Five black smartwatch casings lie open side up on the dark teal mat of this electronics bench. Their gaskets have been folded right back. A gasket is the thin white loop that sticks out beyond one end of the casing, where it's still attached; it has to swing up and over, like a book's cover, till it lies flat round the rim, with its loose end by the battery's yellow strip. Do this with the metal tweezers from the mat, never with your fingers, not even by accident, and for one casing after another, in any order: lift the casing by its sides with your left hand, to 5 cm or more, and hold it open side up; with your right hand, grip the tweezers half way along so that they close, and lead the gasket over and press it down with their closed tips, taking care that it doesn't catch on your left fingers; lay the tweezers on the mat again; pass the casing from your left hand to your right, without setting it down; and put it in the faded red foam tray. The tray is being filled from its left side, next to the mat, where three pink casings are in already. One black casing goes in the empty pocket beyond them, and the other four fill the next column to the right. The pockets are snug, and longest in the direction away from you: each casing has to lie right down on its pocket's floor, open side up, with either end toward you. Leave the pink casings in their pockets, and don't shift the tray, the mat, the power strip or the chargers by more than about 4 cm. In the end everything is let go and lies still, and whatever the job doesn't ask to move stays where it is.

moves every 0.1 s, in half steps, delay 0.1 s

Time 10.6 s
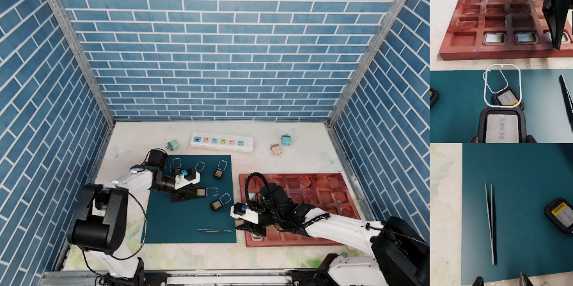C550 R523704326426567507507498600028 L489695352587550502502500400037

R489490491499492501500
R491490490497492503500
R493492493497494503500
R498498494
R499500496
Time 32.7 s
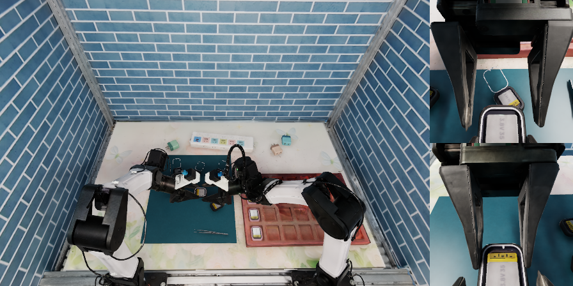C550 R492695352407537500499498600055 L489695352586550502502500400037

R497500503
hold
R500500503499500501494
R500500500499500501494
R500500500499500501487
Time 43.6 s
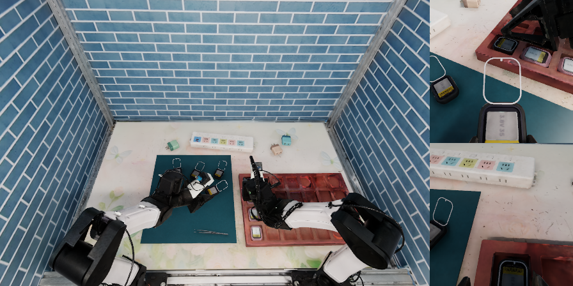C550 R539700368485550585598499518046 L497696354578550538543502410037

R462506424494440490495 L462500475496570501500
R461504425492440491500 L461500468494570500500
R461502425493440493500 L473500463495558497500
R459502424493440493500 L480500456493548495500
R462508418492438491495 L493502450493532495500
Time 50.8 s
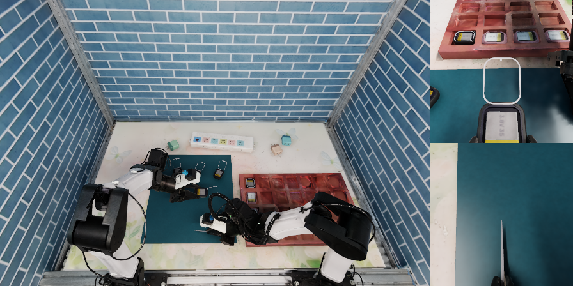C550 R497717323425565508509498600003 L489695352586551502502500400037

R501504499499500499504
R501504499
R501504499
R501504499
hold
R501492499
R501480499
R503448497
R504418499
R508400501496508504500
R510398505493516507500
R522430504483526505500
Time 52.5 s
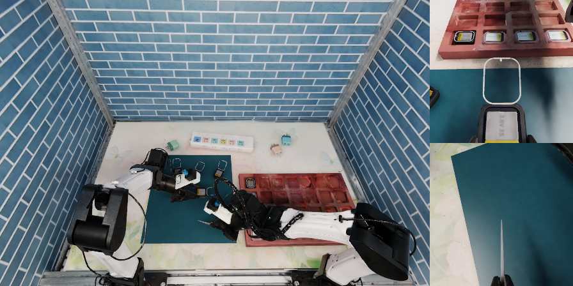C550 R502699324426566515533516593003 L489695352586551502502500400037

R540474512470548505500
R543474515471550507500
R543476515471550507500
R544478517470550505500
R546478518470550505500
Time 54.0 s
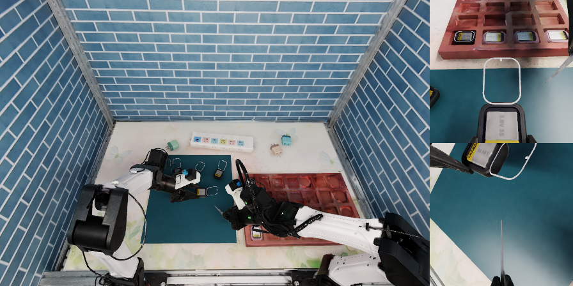C550 R511695332435571528573546551003 L489695352586551502502500400037

R496478520505502503500
R498478513505500503500
R498478510507500505500
R498478510507500505500
R498478510507500505500
R498478510507500505500
R498480507504500504500
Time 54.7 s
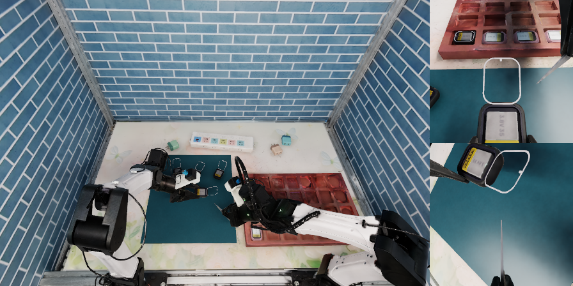C550 R511695333436571529573546551003 L489695352586551502502500400037

R498482504
R500486503
R500492500
hold
hold
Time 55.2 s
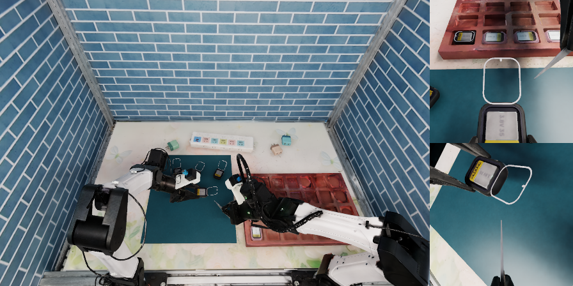C550 R511692334434569531572546551003 L489695352586551502502500400037

hold
R498502504
R497504508
R493506519
R491510529
R487514533
R485514532
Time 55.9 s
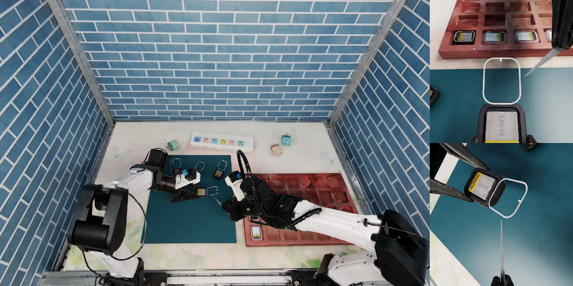C550 R510691339435569532573546551003 L489695352586551502502500400037

R485500519
R484488509
R484482500
R483486496
R482494492496498496500
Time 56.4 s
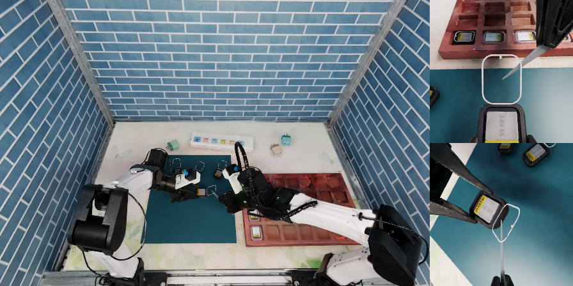C550 R507686343433567533572546552003 L489695352586551502502500400037

R479500492495498494500
R471510488495498494500
R468516488493500493500
R468526488493502493500
R468530491495502494500
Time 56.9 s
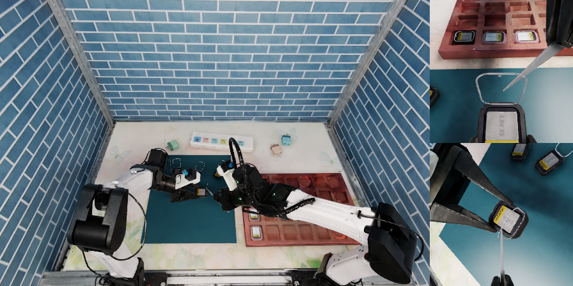C550 R502683342432567531571546554003 L489695352586551502502500400037

R472538493495502494500
R473540494496504496500
R475538496
R477534499
R482534500
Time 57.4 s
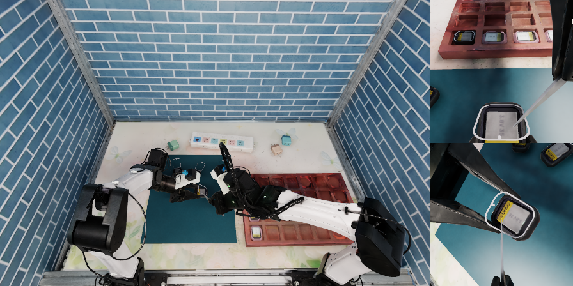C550 R499688341434569530572545553003 L489695352586551502502500400037

R486538499
R490538498
R495540494
R498538494
R499538493496502496500
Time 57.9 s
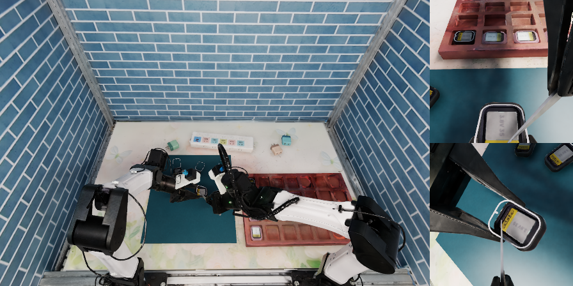C550 R497689342433567531571546553003 L489695352586551502502500400037

R501536492496502496500
R501536492496502496500
R501536492496502496500
R501536492495502494500
R503528492495502494500
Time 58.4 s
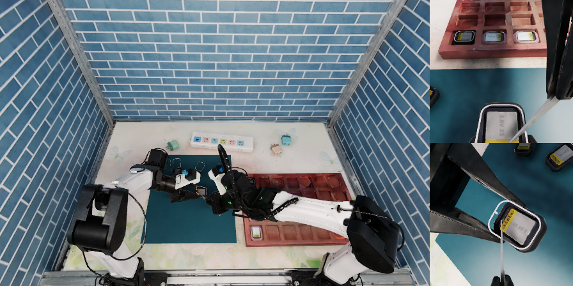C550 R496691341433568531572546553003 L489695352586551502502500400037

R503512495
R505496493
R505486493
R506482495
R507480493
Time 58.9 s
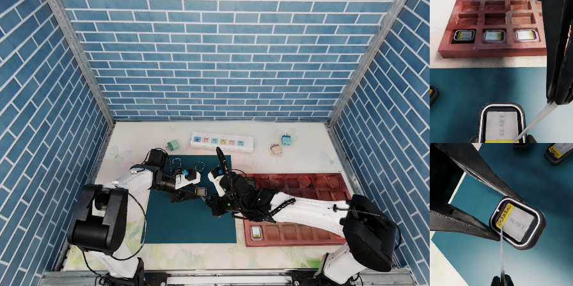C550 R496692341434568531572546552003 L489695352586552502502500400037

R506480495
R506480495
R506480495
R506480495
R506480495
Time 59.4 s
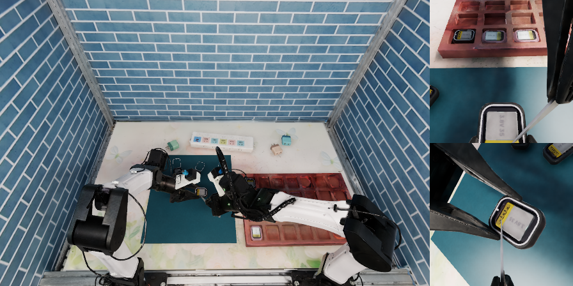C550 R497691341435570531573545551003 L489695352586552502502500400037

R503482497
R499484499
R496486501
R496490501
R496494504
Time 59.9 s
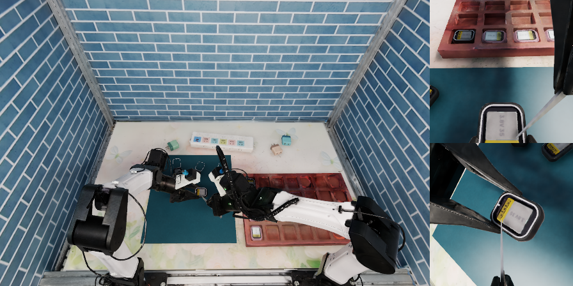C550 R497690340436570530573545551003 L489695352586552502502500400037

R497496503
R497498503
R497498503
R497498503
R497498503
R497498503
R497498503
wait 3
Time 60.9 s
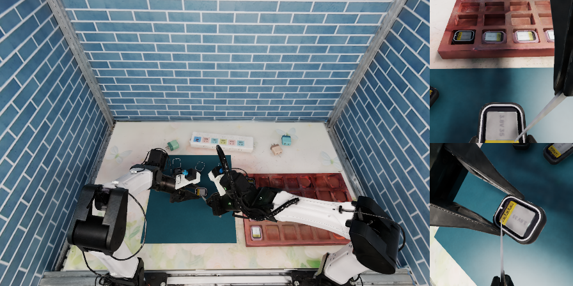C550 R497689340435569531573546551003 L489695352586551502502500400037

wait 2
R511500488
R520496477
R535500461506498498500
R550510448507496493500
R548536458518494484500
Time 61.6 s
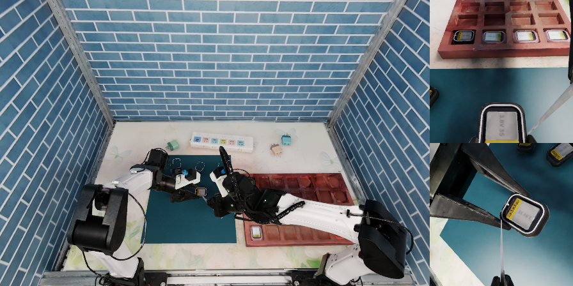C550 R499686337433567532572546553003 L489695352586551502502500400037

R537552475528492478500
R527564492539490471500
R526566499543490470500
R525564504547488469500
R524566506547488469500
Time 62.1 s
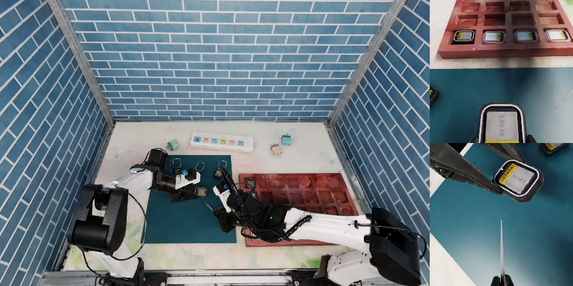C550 R504693331439568542572525565003 L489695352586551502502500400037

R521576508543490470500
R516584510537492475500
R510588515527494482500
R505590514516496488500
R502570511510498494500
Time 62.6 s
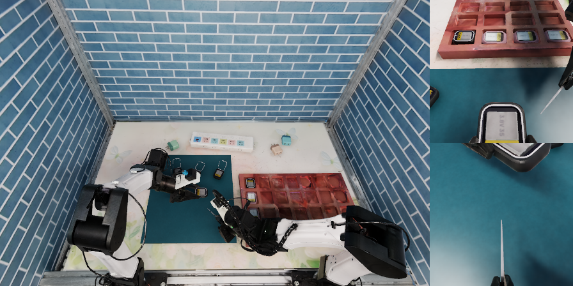C550 R506708332446567551570502571003 L489695352586551502502500400037

R502554509506500498500
R505540506
R508538503
R514540501503500495500
R518540500502500493500
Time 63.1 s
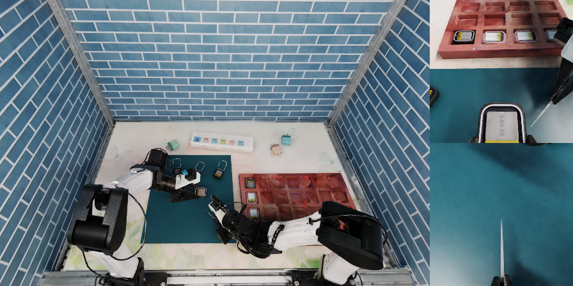C550 R504713334444564553570502572003 L489695352586551502502500400037

R520534498501500492500
R519530497501500492500
R519530497499500490523
R521530497499500490523
R523532496498500489515
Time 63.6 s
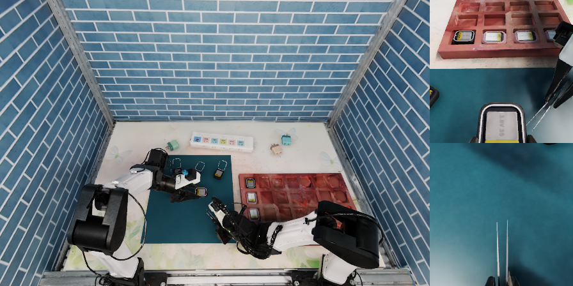C550 R504714334443563553570502572024 L489695352586551502502500400037

R520530496498500489500
R514520498499500493500
R507510499
R507496499
R501480499
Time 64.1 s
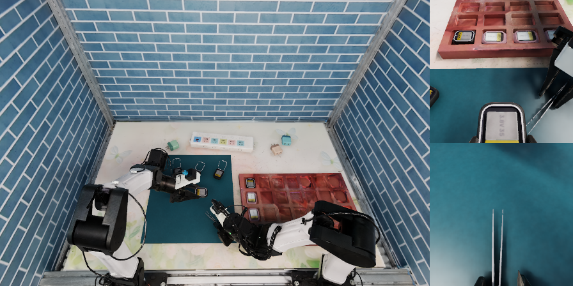C550 R506717333446565553570500572025 L489695352586551502502500400037

R503452500
R501422501500498500500
R496408511504490507500
R492414518504480510500
R499444523504468510508
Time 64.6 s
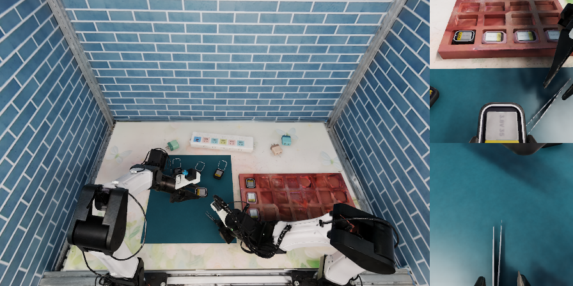C550 R507706335443563553568499573025 L489695352586551502502500400037

R496462522505458512508
R490464519506448516509
R484458515509442522505
R479452513510440526508
R477450510511436528505
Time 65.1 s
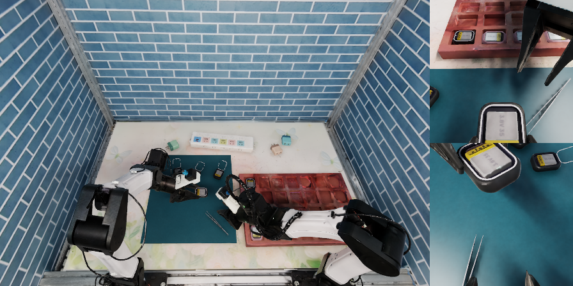C550 R510704343432560543554501584038 L489695352586551502502500400037

R477454507511436528508
R475454508511436528505
R472444511512434529508
R474440513514434531505
R471446510512440529506
